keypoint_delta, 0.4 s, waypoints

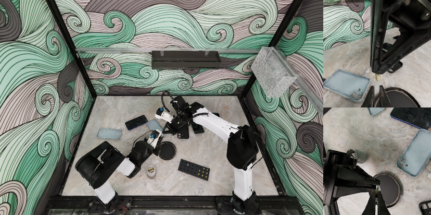R 17 750 460, -61 79 -4, 38 33 87, 4. L -1 791 446, 60 21 77, 79 4 -62, 10. Camera 908, 0 77 64, 100 0 0

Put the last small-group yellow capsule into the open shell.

R499500500503503505500500498 L500492500498492504505492498
